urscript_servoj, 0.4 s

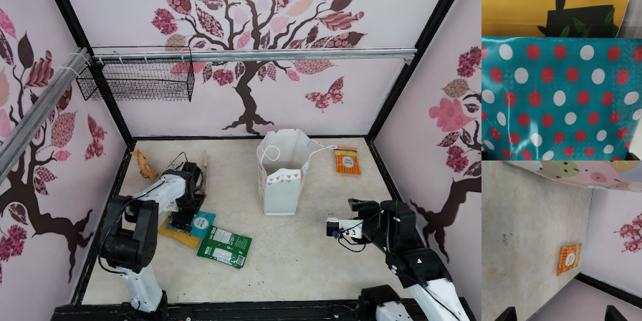R joints 8 33 36 -38 0 -90, 237 -274 204, 82 10 -57, 56 7 82, 63. L joints -14 103 67 -54 1 -85, 307 234 44, 0 0 -100, 95 -30 0, 90. Camera -129 63 884, 64 -1 -76, -2 -100 0
servoj([0.1458, 0.5761, 0.6335, -0.6639, 0.0038, -1.5710]) # right
rq_move(83) # right
servoj([-0.2372, 1.8063, 1.1773, -0.9370, 0.0117, -1.4900]) # left
rq_move(11) # left

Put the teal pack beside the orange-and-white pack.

servoj([0.4042, 0.5134, 0.6373, -0.7847, 0.0194, -1.5641]) # right
rq_move(80) # right
servoj([-0.1992, 1.7905, 1.2229, -1.0099, 0.0127, -1.4428]) # left
rq_move(22) # left
